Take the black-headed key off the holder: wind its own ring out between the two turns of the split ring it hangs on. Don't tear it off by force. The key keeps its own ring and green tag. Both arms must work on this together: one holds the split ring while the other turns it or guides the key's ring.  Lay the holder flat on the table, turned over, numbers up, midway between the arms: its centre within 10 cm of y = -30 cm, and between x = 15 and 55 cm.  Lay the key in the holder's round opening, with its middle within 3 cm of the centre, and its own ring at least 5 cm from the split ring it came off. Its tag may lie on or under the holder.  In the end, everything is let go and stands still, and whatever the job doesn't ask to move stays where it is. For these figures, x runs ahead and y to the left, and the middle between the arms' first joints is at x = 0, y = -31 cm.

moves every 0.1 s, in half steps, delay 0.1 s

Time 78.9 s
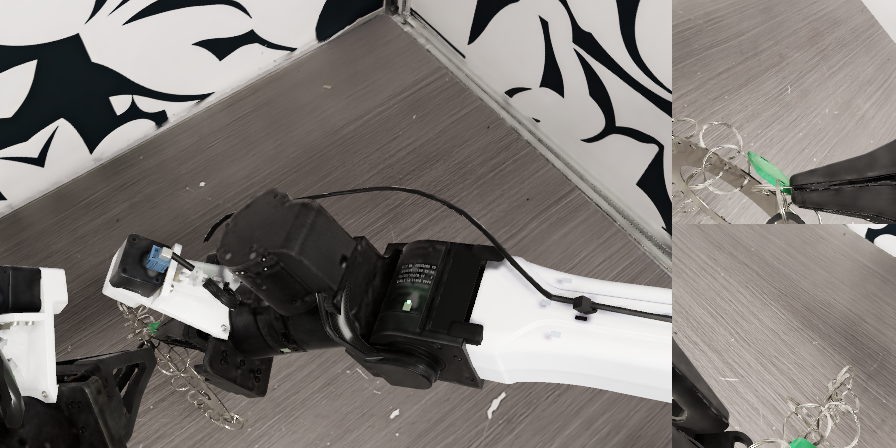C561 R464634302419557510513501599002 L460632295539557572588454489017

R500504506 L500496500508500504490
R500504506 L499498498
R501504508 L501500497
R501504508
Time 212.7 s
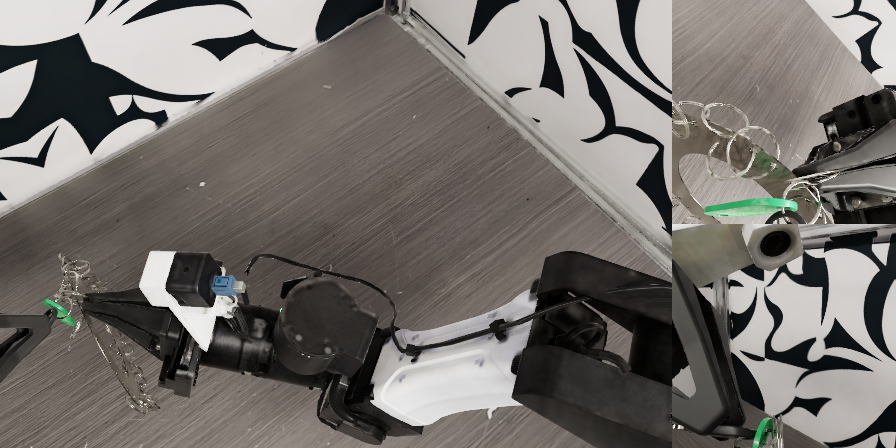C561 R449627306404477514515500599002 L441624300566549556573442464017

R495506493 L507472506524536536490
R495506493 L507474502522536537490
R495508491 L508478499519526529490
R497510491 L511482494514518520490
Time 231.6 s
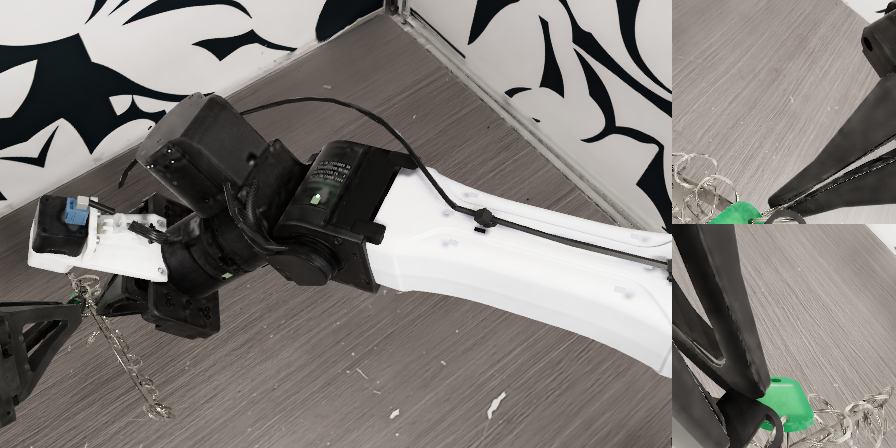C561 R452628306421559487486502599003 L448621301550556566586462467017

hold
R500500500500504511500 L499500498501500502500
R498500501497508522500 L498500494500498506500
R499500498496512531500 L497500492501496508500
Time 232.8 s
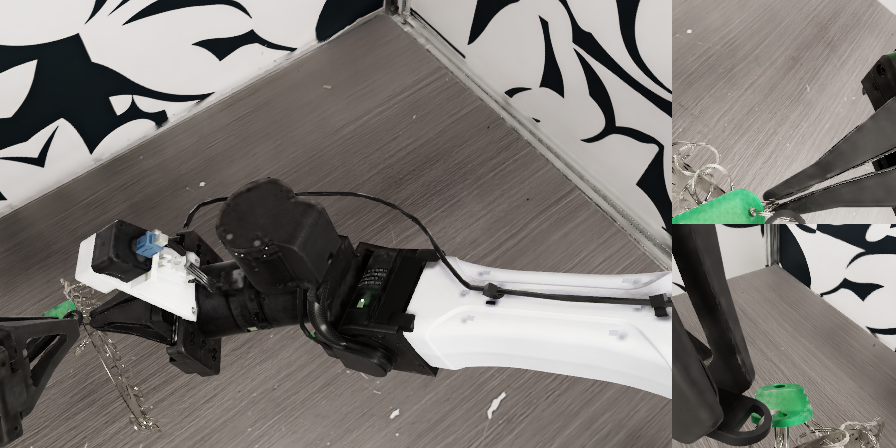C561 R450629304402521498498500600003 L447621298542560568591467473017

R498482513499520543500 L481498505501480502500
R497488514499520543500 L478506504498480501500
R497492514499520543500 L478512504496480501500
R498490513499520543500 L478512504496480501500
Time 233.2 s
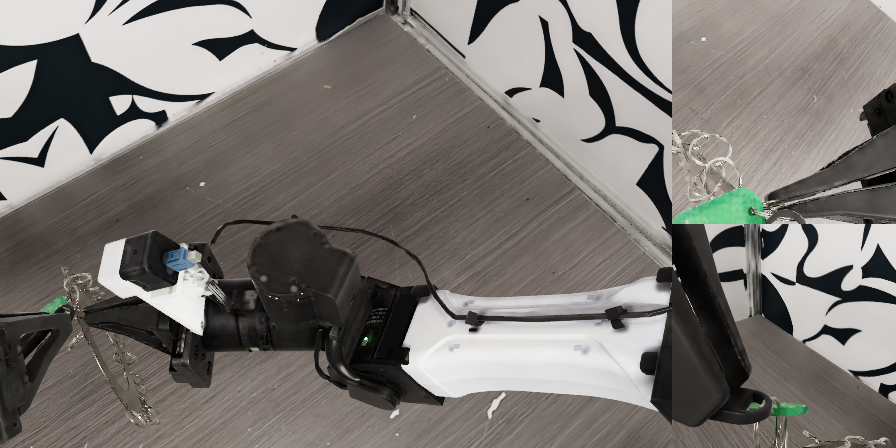C561 R449629304400502505505499600002 L446620298538561570592466479017

R501486515499520545500 L478510504497478503500
R505484513500516536500 L480512503496482489500
R509484514500512530500 L477518502495486474500
R514486514499510522500 L478522504494490462500
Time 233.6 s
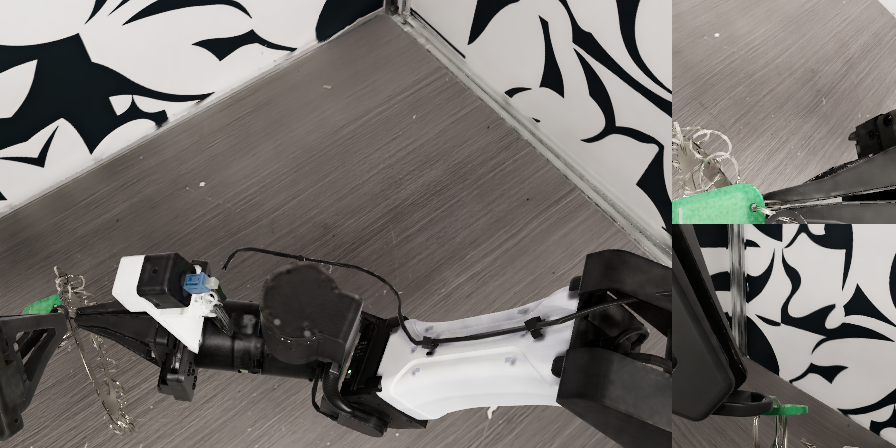C561 R448628304401489509510499600002 L445620298537560571592463484017

R513490512499508520500 L475530503491492452500
R513496512497508516500 L474540503488492449500
R510502511497506514500 L475550507485494448500
R510508511495506510500 L477554508486494462500
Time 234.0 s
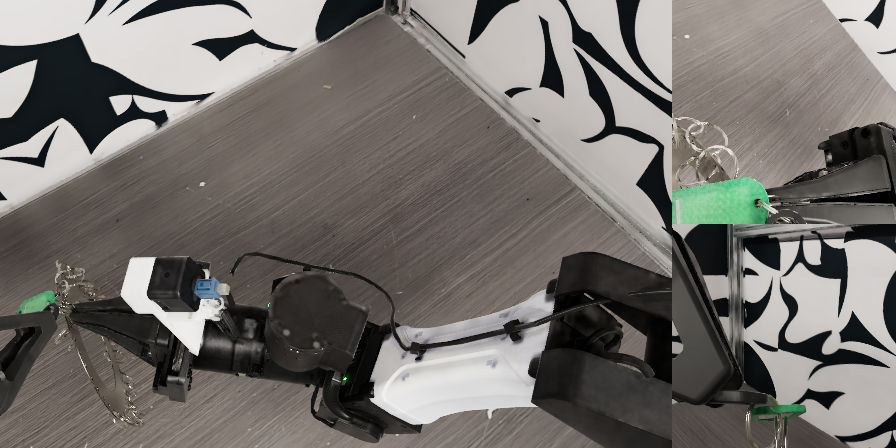C561 R448626303402481510510498599002 L444618297549551571581443485017

R510506511496506508500 L478552510488494474500
R512500510496506506500 L480546509491494486500
R512498510496506506500 L481544507490494491500
R510502509497504503500 L479546508489494493500
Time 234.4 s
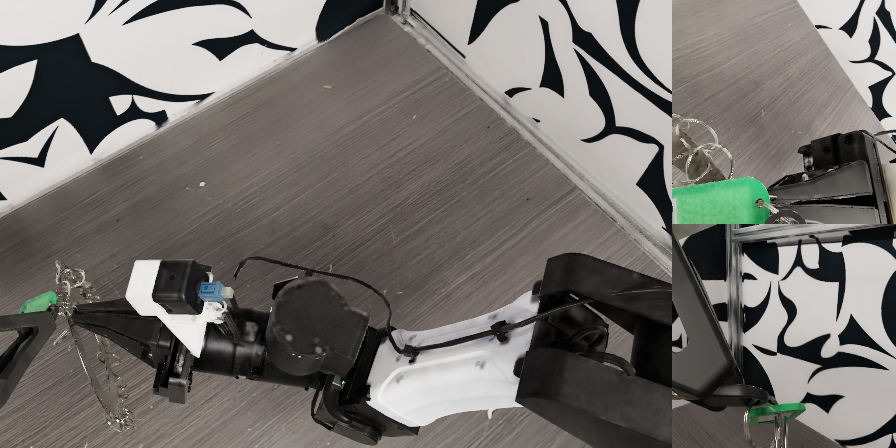C561 R448627304403479511511499599002 L445619298554547570575436485017

R506504511 L477548508490492495500
R503502508 L475546507490492497500
R502496506 L476538505492492501500
R503486501 L482526502492494503500
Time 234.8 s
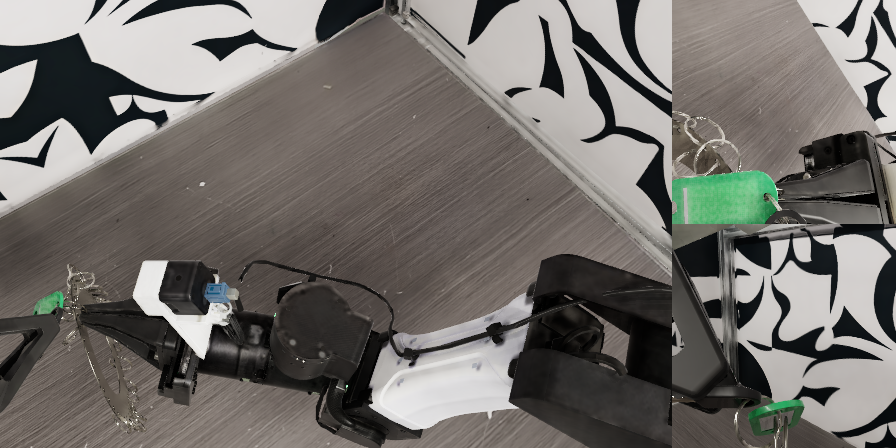C561 R448630305403481513513501599003 L443622298555546570573433487017

R503482501502500506500 L488518502494494502500
R503480501502500506500 L489514500494494502500
R504480499502498506500 L493512498494496502500
R504480499502498506500 L496512499494496502500
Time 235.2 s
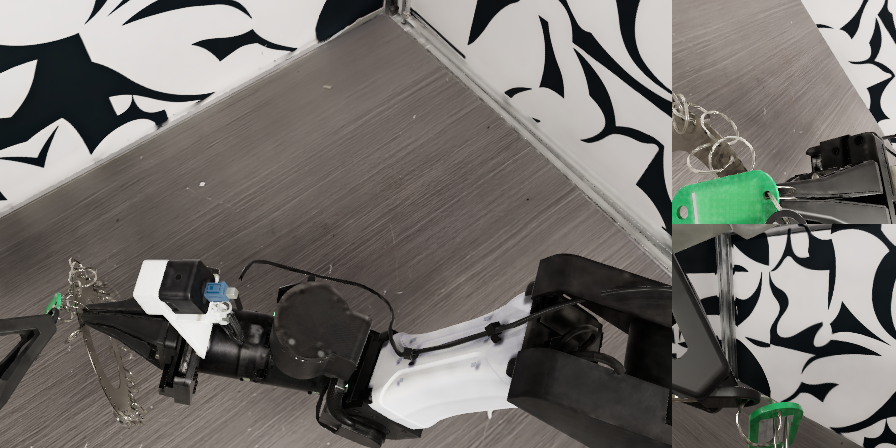C561 R448630305403481513513501599003 L443623299554547570574434488017

R503480497502498506500 L496512499
R501482497502498506500 L497510499
R501482497502500506500 L499508498
R501482497502500506500 L499508498
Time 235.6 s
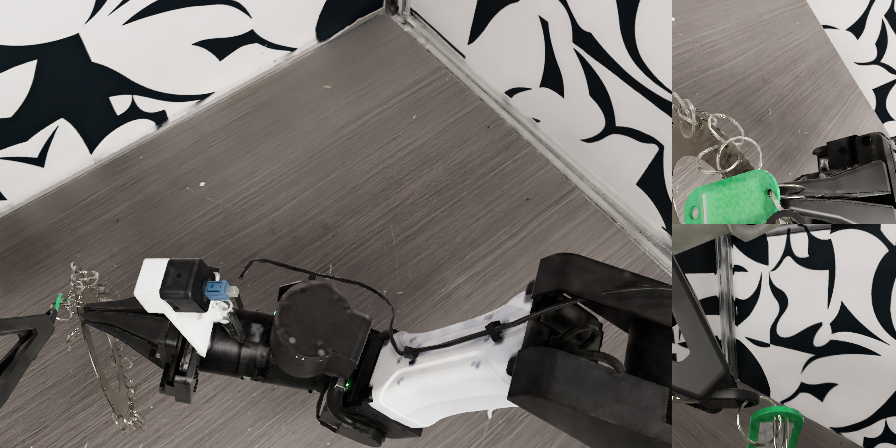C561 R449630305403481513513502599003 L442624299552548571575434489017

R501482497502500506500 L501506497
R501482497502500506500 L501506497
R501482497502500506500 L501506497
R501482497502500506500 L501506497
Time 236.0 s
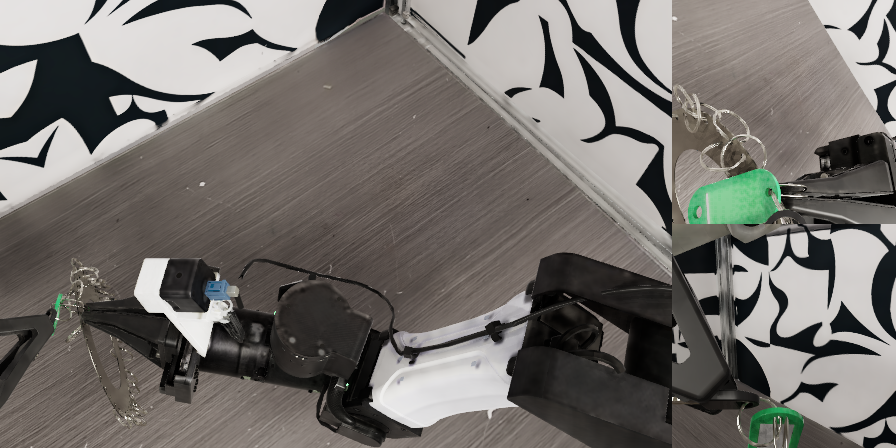C561 R449630305403481513513502599003 L442624299552548571575434489017

R501484497502500506500 L501504497
R501484497502500506500 L501504497
R501484497502500506500 L501504497
R501484497502500506500 L501504497
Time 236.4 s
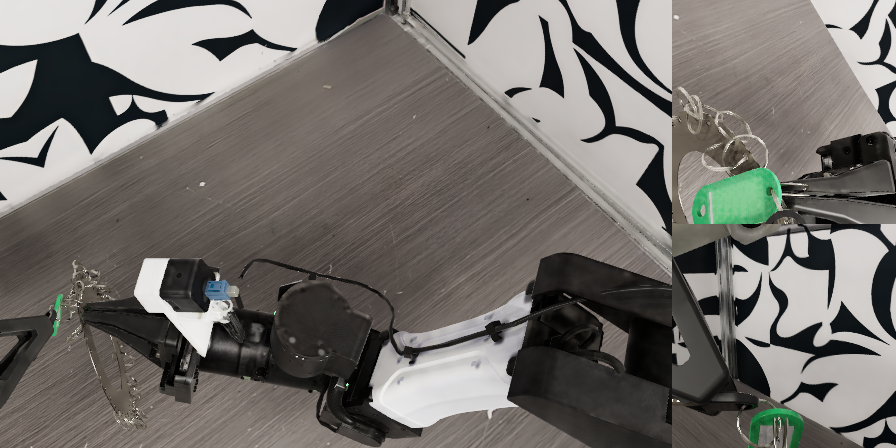C561 R449630305403481513513502599003 L442624299552548570575434490017

R501484497502500506500
R501492496 L503496501
R499506509 L510486498506506498500
R500508511499504496500 L510486498506506498500
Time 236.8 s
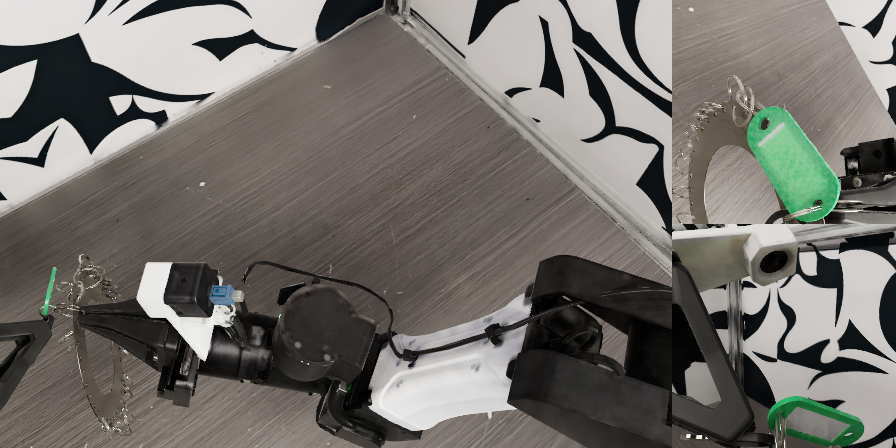C561 R449627303403477511511500599002 L440626299550551570576435494017

R498508511498504494500 L510486498506506498500
R498508511498504494500 L510486498506506498500
R498508511498504494500 L510486498506506498500
R497510510498504494500 L508488499504504499500
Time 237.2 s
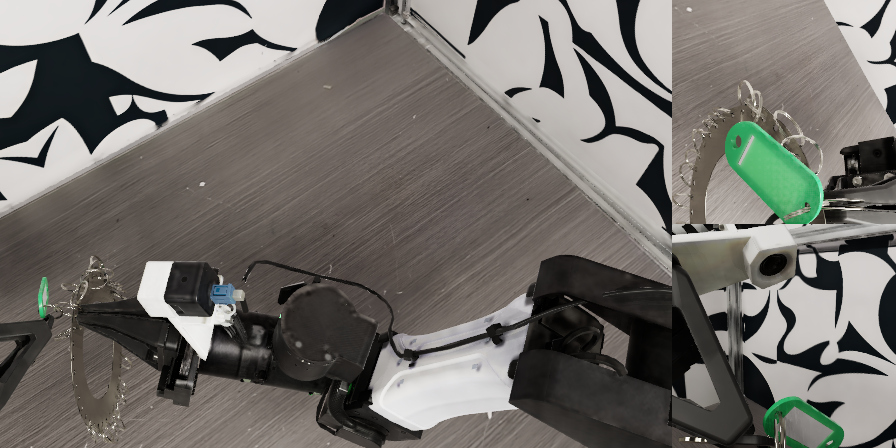C561 R449626303403476511511500599002 L441626299551550570575434493017

R497512510498502494500 L506488500
R498512507 L506490500
R498512507 L506490500
R498512505 L506490500
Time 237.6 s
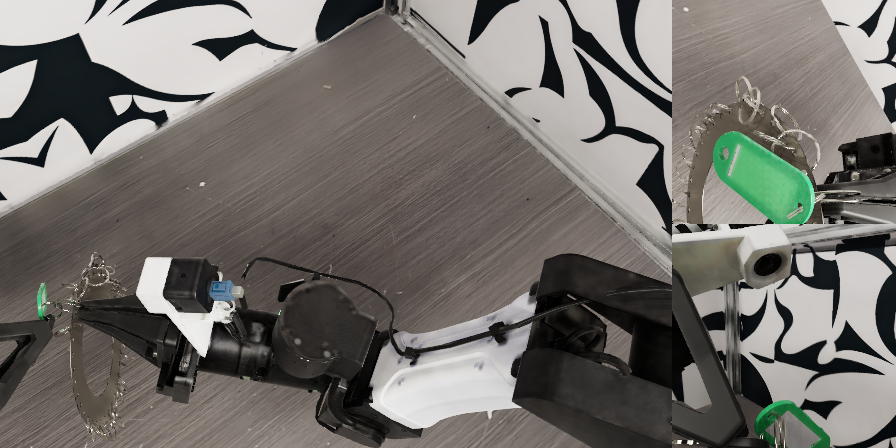C561 R449626304403477512512500599002 L441626299551550570575434493017

R499512503 L506490500
R499512503 L506490500
R499510503 L504492501
R499510503 L504492501
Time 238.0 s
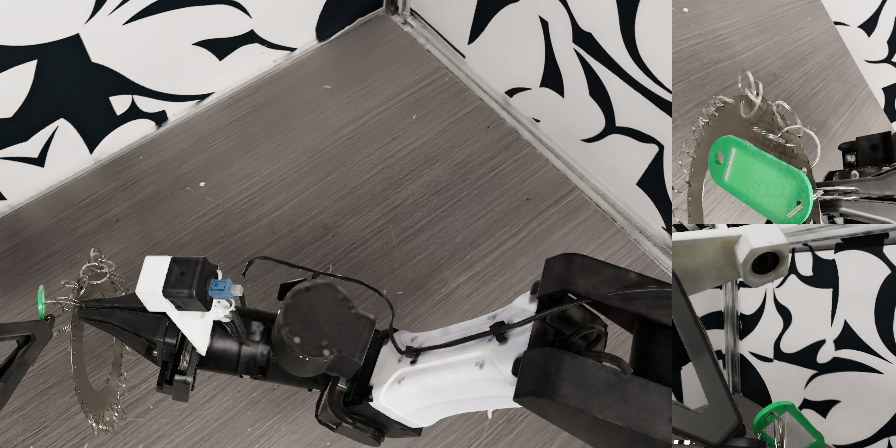C561 R449626304403477512512500599002 L441626299551550570575434492017

R498510501 L504492501
R498510501 L504492501
R498510501 L504492501
R498510501 L504492501
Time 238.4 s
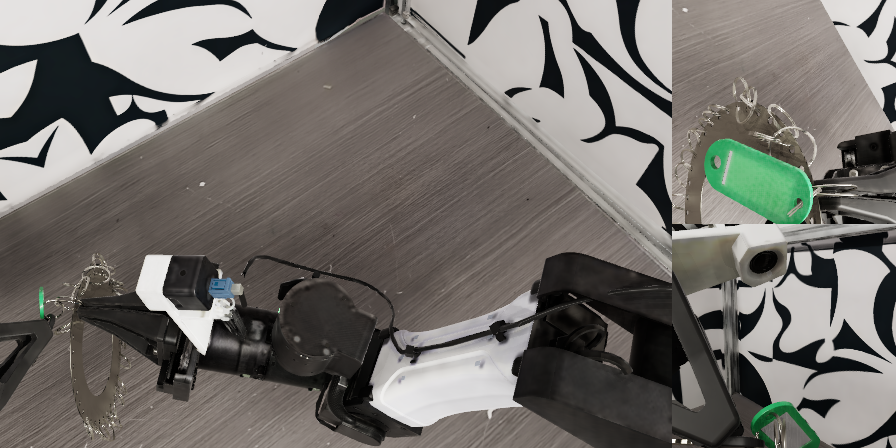C561 R449626305403477512512500599002 L441626299551550570575434492017

R498510501 L504492501
R499510498 L504492501
R499508498 L502492499
R499508498 L502492499
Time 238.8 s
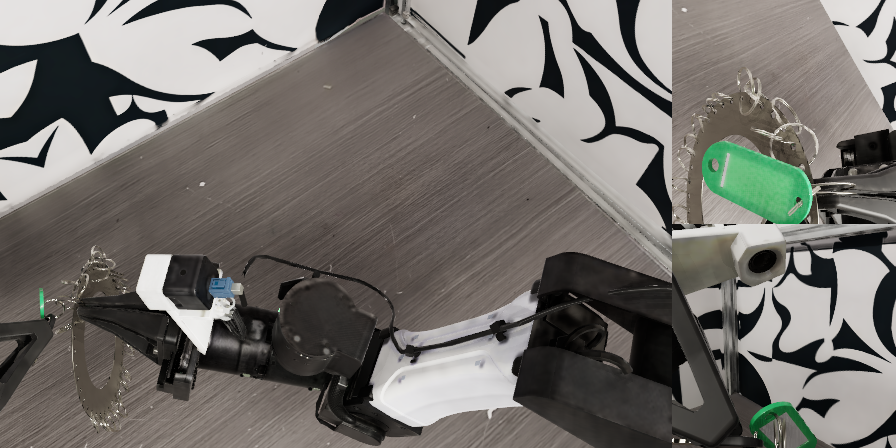C561 R449626305403477512512500599002 L441626299551550570575434492017

R499508498 L502492499
R499508498 L502494499
R499508498 L502494499
R499508498 L500494500
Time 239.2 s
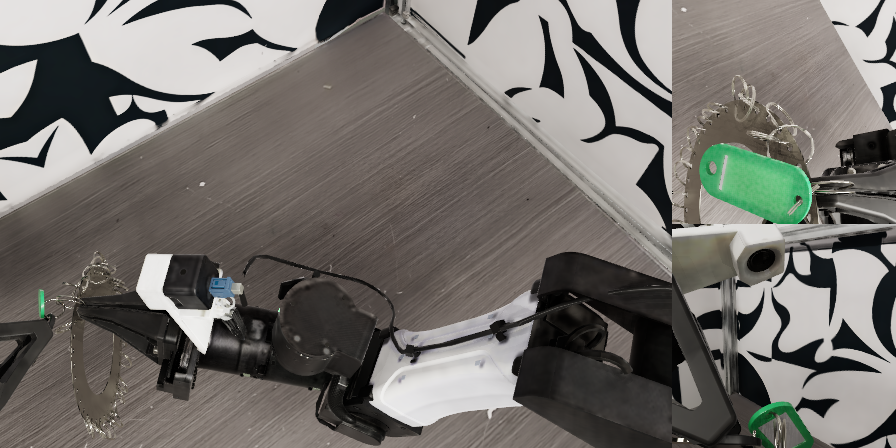C561 R449626305403477512512501599002 L441626298551550570575434492017

R499508498 L500494500
R499508498 L500496500
R499508498 L501496502
R499508498 L501496502
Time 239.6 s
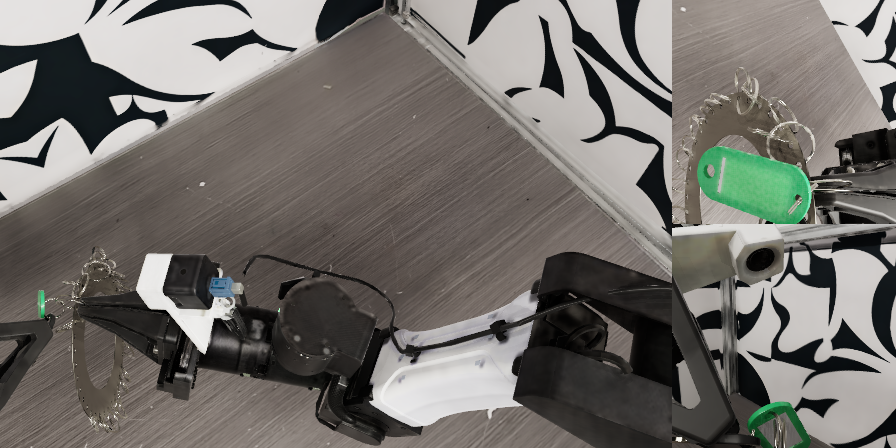C561 R449626305403477512513501599002 L441625298552550570575434492017

R499508498 L501496502
R499508498
R499508498
R499508498
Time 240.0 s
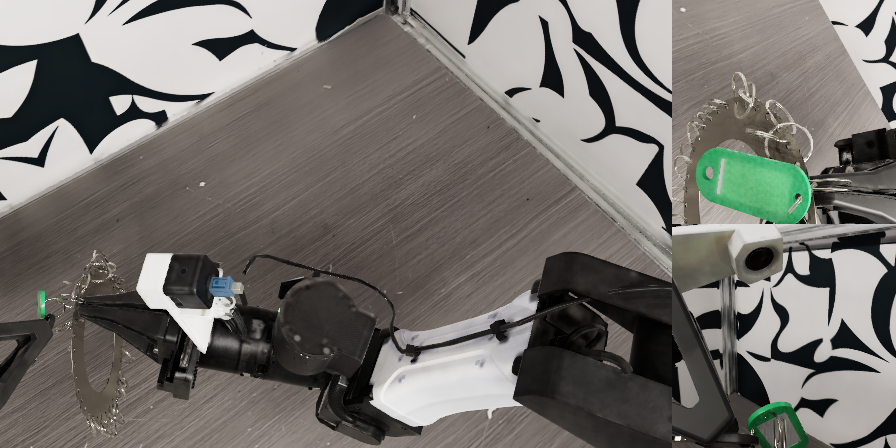C561 R449626305403477512513501599002 L441625298552550570575434492017

R499506498
R499506496
R499506496
R499506496
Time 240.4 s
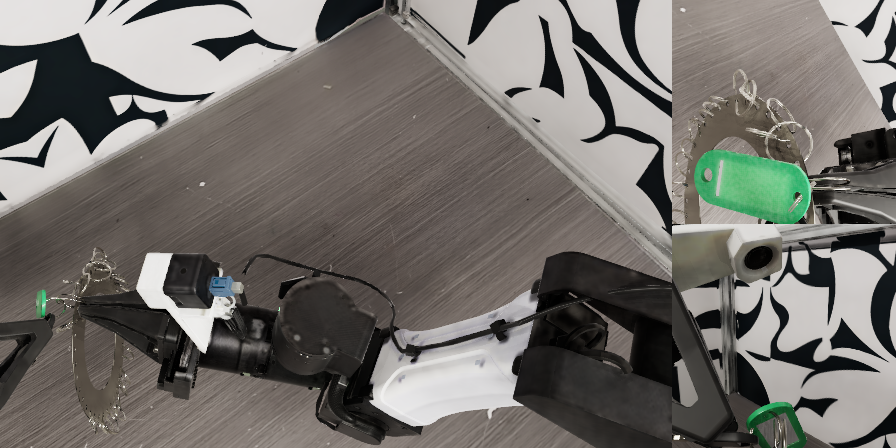C561 R449626305403478513513501599002 L441625298552550570575434492017

R499506496
R499504496
R499506496
R499504496
